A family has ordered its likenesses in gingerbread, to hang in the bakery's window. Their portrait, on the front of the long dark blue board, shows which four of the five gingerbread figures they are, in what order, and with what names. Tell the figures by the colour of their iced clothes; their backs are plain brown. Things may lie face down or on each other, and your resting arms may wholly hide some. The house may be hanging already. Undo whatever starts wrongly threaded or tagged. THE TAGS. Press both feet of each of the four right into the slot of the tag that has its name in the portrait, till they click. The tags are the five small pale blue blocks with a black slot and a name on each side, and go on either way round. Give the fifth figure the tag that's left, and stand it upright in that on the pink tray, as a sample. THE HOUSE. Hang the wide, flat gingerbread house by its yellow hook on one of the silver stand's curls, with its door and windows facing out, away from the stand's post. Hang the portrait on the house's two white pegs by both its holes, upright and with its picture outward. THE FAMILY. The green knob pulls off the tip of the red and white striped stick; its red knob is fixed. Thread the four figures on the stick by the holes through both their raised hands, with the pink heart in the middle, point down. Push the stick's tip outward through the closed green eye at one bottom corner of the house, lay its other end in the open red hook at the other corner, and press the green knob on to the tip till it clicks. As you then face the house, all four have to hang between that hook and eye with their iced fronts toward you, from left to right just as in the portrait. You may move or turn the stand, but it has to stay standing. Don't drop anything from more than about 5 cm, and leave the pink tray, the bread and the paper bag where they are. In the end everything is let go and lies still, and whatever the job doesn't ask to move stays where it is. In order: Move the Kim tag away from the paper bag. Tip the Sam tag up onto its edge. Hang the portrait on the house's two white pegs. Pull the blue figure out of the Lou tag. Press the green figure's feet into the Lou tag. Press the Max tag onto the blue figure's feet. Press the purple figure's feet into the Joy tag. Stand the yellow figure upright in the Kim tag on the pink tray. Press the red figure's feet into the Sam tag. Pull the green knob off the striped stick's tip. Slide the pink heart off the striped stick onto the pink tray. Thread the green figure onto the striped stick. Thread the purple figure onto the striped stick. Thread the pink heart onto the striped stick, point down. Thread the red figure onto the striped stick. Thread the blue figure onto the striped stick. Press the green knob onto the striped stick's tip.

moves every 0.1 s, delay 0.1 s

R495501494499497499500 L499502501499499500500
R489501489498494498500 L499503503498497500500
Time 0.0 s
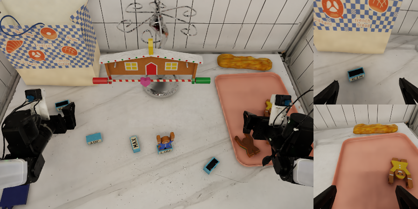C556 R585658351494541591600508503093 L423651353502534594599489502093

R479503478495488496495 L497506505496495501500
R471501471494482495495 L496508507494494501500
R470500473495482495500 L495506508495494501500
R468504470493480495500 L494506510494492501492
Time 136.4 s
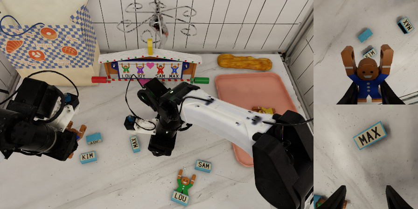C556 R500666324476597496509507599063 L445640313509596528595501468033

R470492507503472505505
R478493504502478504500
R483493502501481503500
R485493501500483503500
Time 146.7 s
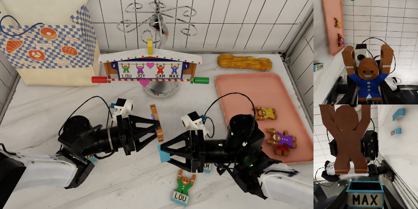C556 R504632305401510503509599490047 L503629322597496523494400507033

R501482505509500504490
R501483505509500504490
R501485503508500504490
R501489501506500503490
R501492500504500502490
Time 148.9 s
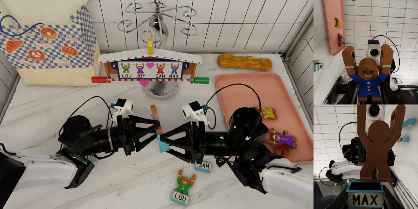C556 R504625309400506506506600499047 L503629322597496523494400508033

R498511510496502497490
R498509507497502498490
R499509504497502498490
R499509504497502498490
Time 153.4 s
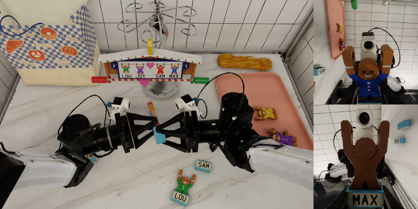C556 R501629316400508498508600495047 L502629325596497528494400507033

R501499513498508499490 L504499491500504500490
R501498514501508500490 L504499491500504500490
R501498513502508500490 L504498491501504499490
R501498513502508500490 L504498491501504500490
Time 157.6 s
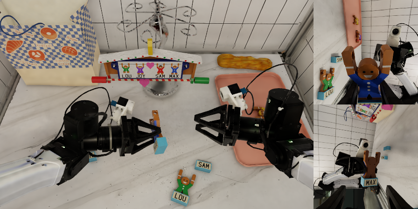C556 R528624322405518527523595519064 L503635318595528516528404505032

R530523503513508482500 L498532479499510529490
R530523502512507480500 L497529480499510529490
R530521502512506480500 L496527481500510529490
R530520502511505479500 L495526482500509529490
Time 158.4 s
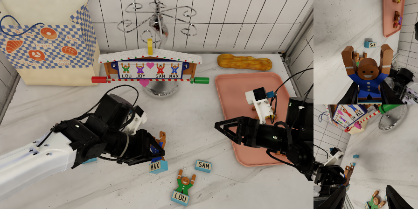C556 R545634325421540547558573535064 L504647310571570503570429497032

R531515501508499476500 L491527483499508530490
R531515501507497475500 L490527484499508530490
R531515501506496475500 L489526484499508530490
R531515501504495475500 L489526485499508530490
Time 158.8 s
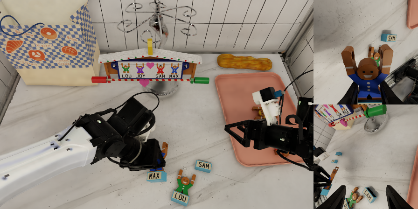C556 R555638327434554553575550543064 L504655305547588498588453489032

R531517501502494475500 L488525484499508530490
R531518500500493475500 L487524484499507531490
R531518500499492475500 L486523484499507531490
R532518499498491476496 L485523485499507530490
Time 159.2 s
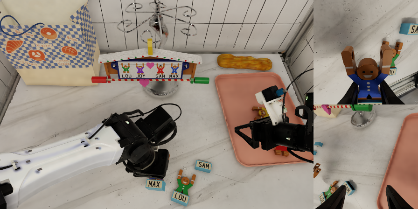C556 R563641329445564553582531548064 L504660301526596495595474482032

R532518499497490476500 L485523486499506529490
R532518498496488477500 L484526488498504524490
R531517497494487477500 L485527491498502519490
R531517497493486478500 L486527494498500513490
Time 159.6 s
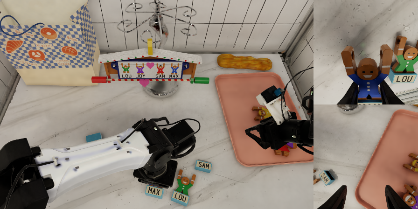C556 R574646331459577549582507556061 L504668297503600495597496474032

R531517496492485478500 L489525495499500509490
R531517495491484479500 L491522495499500507490
R531518494489483480500 L492520495498500506490
R530517494488482481500 L494515495498500505490
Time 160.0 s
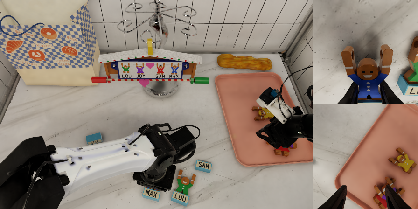C556 R583650332472587541573492568061 L502673298499600496597500474032

R530517493487481482500 L494512495498499505490
R530517492486480484500 L494510495498499505490
R530517491484480485500 L493509494498500506490
R530518491483479486500 L493509494497500506490
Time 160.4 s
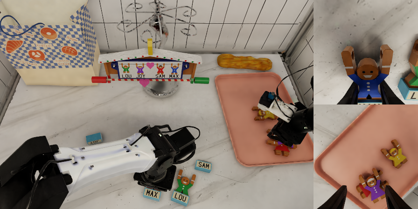C556 R592653334482593531560485579061 L503674298500600496597499475032

R527517490483480488500 L492509494497500506490
R519514488485484492500 L493508494497500505490
R516512486485486494500 L494503495498500504490
R513510486486487496500 L495501496499500503490
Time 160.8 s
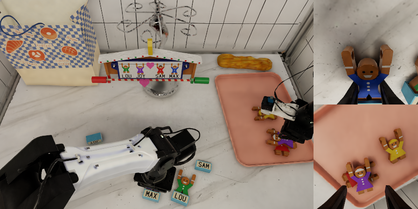C556 R600657335492598520543485589061 L502676297497600495597501475032

R513510488486489497500 L496501496499500503490
R511511487487491498500 L497501498
R508510486488492499500 L498501499
R507509486488493500500
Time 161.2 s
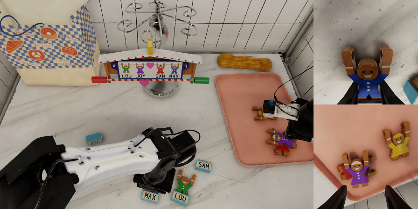C556 R604658335496599513532489594061 L501676297495600494597503475032

R507509487488493500500
R507509488488493501500
R505509487488495501500
R502508486489497502500
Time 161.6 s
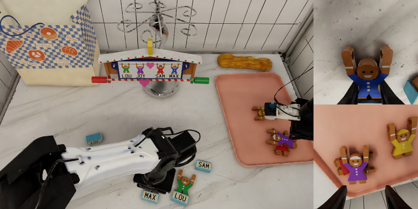C556 R607660336499600508524492597061 L501676297495600494597503475032

R500507486491498503500
R498506486492499504500
R498506486492500504500
R497506486492501504500
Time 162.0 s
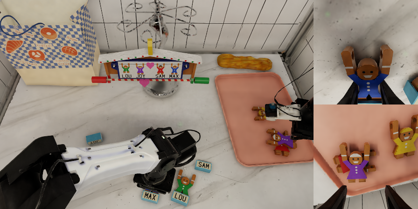C556 R608660335500600507522493597061 L501676297495600494597503475032

R497506487492501504500
R497505488493501503500
R497503491495500503500
R497501494497500502500
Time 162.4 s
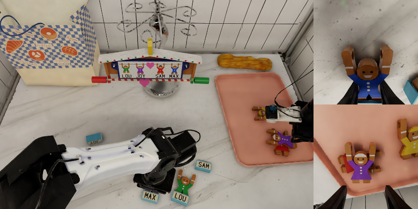C556 R608661333498600502523499597061 L501676296495600494597503475032

R498500498
hold
hold
hold
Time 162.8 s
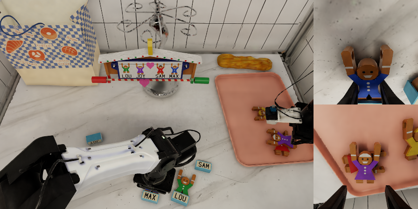C556 R608661332498600499523501597061 L501676296495600494597503475032

hold
L499501500500500500520
L499501500500500500520
L499501500500500500518
L503498501
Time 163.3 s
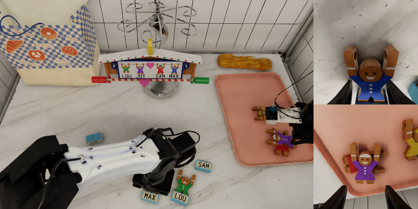C556 R607661332497600500523501597061 L500677296493600493597506475051

L504497501
L504497501
L504493501
L504488502
L504477502
L504466502
L505457505501499496500
L505451508503499495500
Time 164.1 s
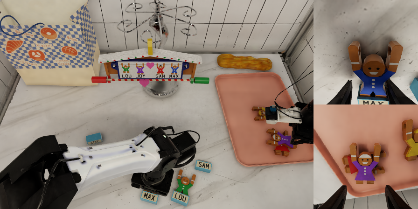C556 R607661332497600500523501597061 L499673296490599492596508475051

L493459515505495495500
L480469522507492495500
L475479524507491496500
L471487527508489497508
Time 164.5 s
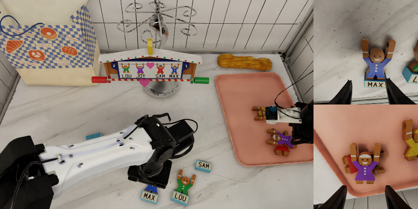C556 R607661332497600500523501597061 L496665299492600494598506479051

L473490529510490496508
L472492533511489495500
L483490528511492494500
L485489531512492494505
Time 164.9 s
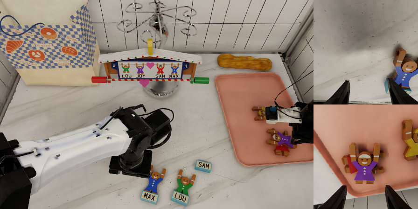C556 R607661332497600500523501597061 L483666305490599497599510492058

L483491532513492494505
L476492536513490494500
L482490531512492494500
L484489533513493494500
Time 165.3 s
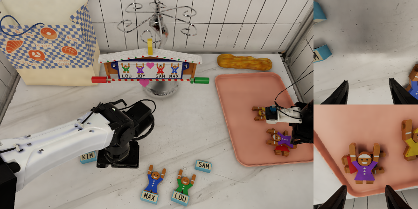C556 R607661332497600500523501597061 L472666312490600502599510506062

L482490534513493495500
L475491537514491495500
L481490532513493496500
L483489532513494496508
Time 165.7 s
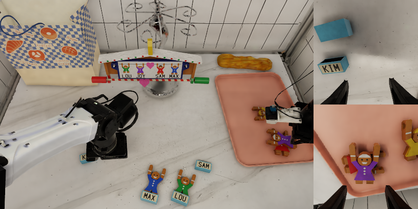C556 R607661332497600500523501597061 L465667318490599506599509515062

L485489532513495496508
L483489533513494495500
L482489531513494496500
L487488528513496496500
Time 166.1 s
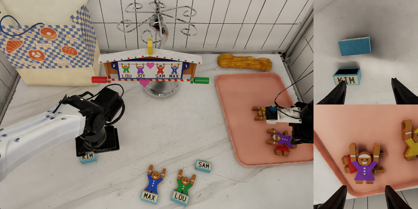C556 R607661332497600500523501597061 L456668324490599511597507524070

L492487526512497497500
L494487524511498497500
L495487523511498497500
L496487521510499497500
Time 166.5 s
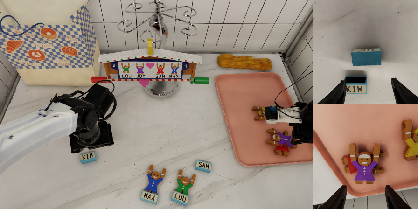C556 R607661332497600500523501597061 L453668327489598514596506528070

L496488520510499497500
L496488520510499497500
L496488520510499497500
L498487518509499497500
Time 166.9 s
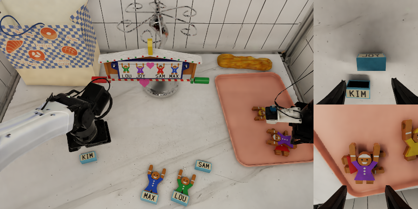C556 R607661332497600500523501597061 L450668329489598515595506530070

L500487516509500498500
L502487515508501498500
L502487514508501498500
L503487514508501497500
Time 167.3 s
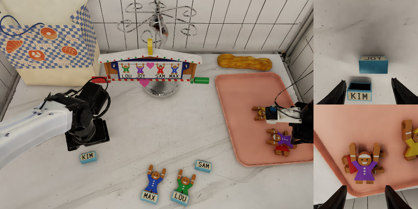C556 R607661332497600500523501597061 L450668329489598516595506531070

L503487514508501497500
L502488513507500498500
L502491509505500498500
L501495506503500499500
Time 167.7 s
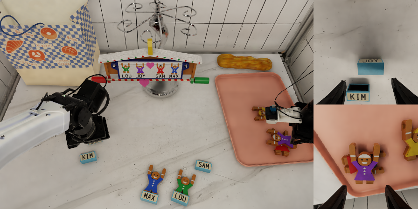C556 R607661332497600500523501597061 L450666332491597520595503531070

L501497504
L501498503
L501498502
L501498501
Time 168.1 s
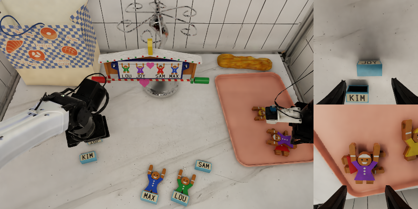C556 R607661332497600500523501597061 L450665332491597522595502531070

L501498501
L501498501
hold
hold
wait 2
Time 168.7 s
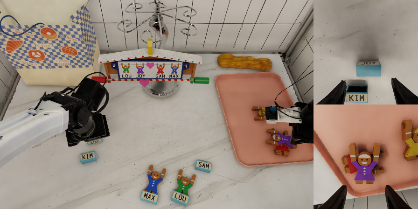C556 R607661332497600500523501597061 L450665333491597523595501531070

hold
R500509499 L500510501
R499516499 L500517502
R498521498 L500522503
R498519496 L499523500
R499516498 L498527497497501501500
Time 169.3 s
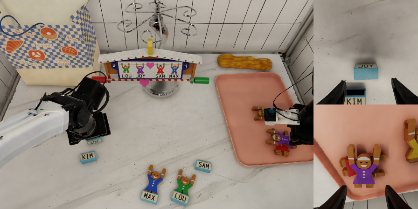C556 R607665332497600500523501597061 L451666335493596526595499531070

R499513499 L497526497496501501500
R499514498 L497526497496501501500
R498515496498501501500 L497526497496500501500
R498514496 L497526495496500501500
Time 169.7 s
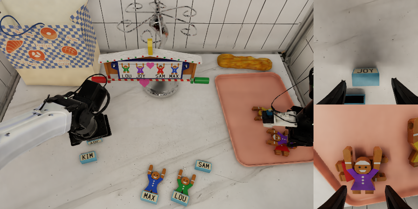C556 R608667333497600501523500597061 L451668336492596526595499530070

R498514496 L497525495496501501500
R498513496 L497525495496501501500
R498510495 L497522495496501501500
R498508496 L498519494496501501500
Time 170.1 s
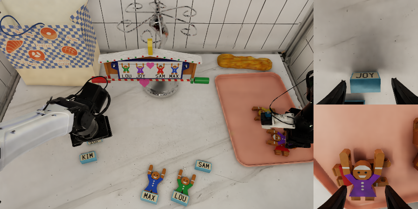C556 R608670333497600500523500597061 L451671336492596526595499530070

R498506495 L498517493496500501500
R497505495 L497517492496500501500
R497505495 L497517492496500502500
R497505494 L497517491495500502500
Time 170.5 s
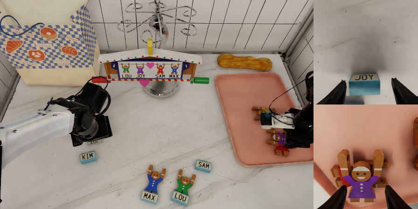C556 R608671333497600500523500597061 L451672336493596526595499530070

R498504495 L497514493496500501500
R499503497 L498508496
L499502498
hold
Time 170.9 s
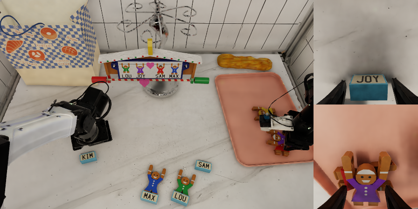C556 R607672331497600499524502597061 L450676335491597523595501530070

hold
hold
hold
R500500500500500500460 L501500500500501500460
R500500500500500500460 L501500500500501500460
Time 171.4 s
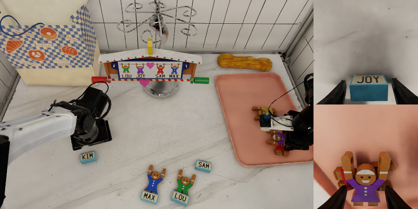C556 R607672331497600499524502597052 L450676335491597523595501530061

R500500500500500500460 L501500500500501500460
R500500500500500500465 L501500499500500500460
R500500500500500500465 L501500500500500500460
R500500500500500500465 L501500500500500500460
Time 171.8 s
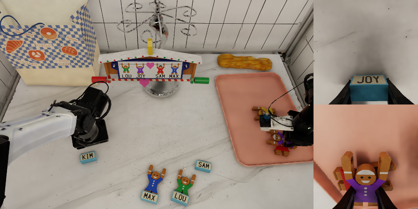C556 R607672331497600499524502597035 L450676335491597523595501530047

R500493500 L501494500
R500487500 L501488500
R494476499499502500490 L502478498501501500490
R489465499499504500490 L505467498503502500490
R476465498498510501490 L510463496509504500490
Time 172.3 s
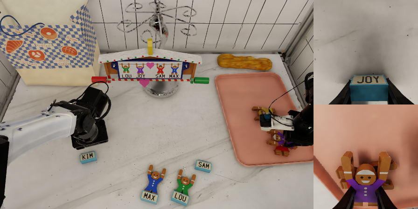C556 R606670331496600497526504597035 L450674333491597522595502530047

R463468496497515501490 L515463495513506501490
R465475494497516501490 L513473493512506502490
R463478493496519501490 L512481491513506503490
R463479494496522501490 L512484492515506503490
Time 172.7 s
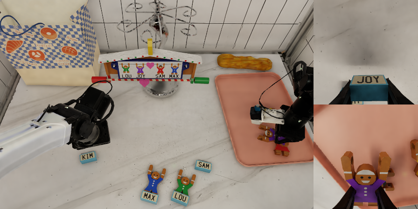C556 R595665330494600493536509593035 L455666330493594532597500522047

R467479495497520501490 L512484495516506503490
R463478496498521501490 L515479497518506502490
R461477495497523501490 L516477500520506501490
R464478496498521501490 L514479499519505501490
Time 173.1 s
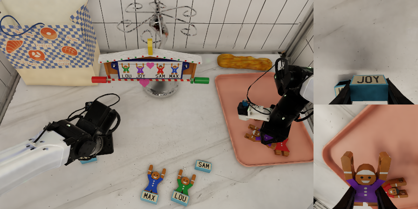C556 R585663329493599488550514585035 L459664326494590542599500514047

R462477497498521501490 L515478499520505501490
R461478495497523502490 L516477499521506501490
R465478496497521501490 L514479499519505501490
R462479496497521502490 L515477499519505501490
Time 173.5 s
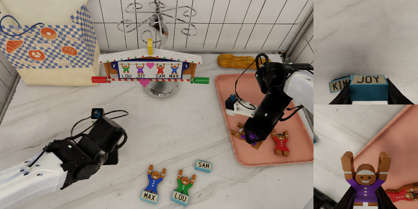C556 R572661328490598486565518574035 L464661322497583556600501505047

R460480495496523502490 L516476499520505501490
R464482495496521502490 L515477498519505501490
R461483495495521502490 L515476497520505500490
R460484495495522502490 L515474497521505500490
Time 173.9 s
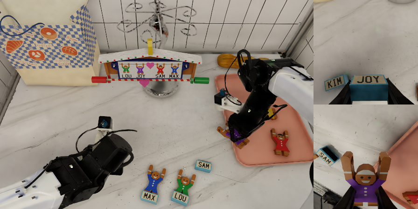C556 R559657327485598484578521558035 L470657318501573568600504495047

R464486496495520502490 L515476498519505500490
R461487496494521502490 L515475497520505500490
R460487496493523502490 L516474497521505499490
R464488497494520501490 L515475496519505499490
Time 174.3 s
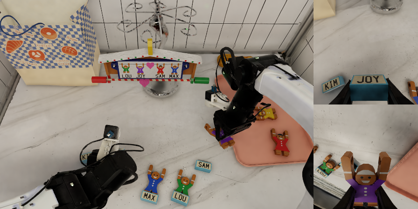C556 R549654326481597483586525544035 L474654315505564577599507488047

R461487496494521502490 L516473496520505498490
R460487496493522502490 L517471496521505498490
R463488497494520502490 L516473495519505498490
R460487497494521502490 L516472495519505498490
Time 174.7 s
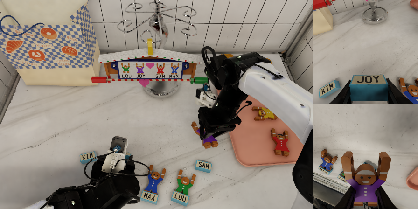C556 R535652324476595480593528524035 L480651310513551585597513478047

R459487497494522502490 L517470494520505497490
R463487498495520502490 L516472494519504497490
R461487499495520502490 L517471493519505497490
R458487500494522502490 L518471493519505497490
